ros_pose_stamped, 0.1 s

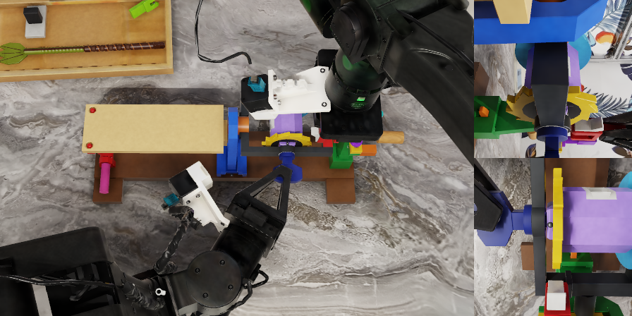R 299 -134 168, 0 4 -100, 100 0 0, 7. L 253 -78 112, 87 -49 -2, 0 -3 100, 8. Camera -4 -6 834, 36 -2 -93, 1 -100 3
right_pose: {position: {x: 0.2993, y: -0.1343, z: 0.1684}, orientation: {x: -0.707, y: -0.707, z: -0.016, w: 0.015}}
right_gripper: {position: 0.0073}
left_pose: {position: {x: 0.2529, y: -0.0776, z: 0.1122}, orientation: {x: 0.620, y: 0.353, z: 0.361, w: 0.600}}
left_gripper: {position: 0.0077}

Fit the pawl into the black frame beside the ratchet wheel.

right_pose: {position: {x: 0.2995, y: -0.1353, z: 0.1627}, orientation: {x: -0.707, y: -0.707, z: -0.015, w: 0.020}}
right_gripper: {position: 0.0000}
left_pose: {position: {x: 0.2529, y: -0.0775, z: 0.1122}, orientation: {x: 0.620, y: 0.353, z: 0.362, w: 0.600}}
left_gripper: {position: 0.0000}
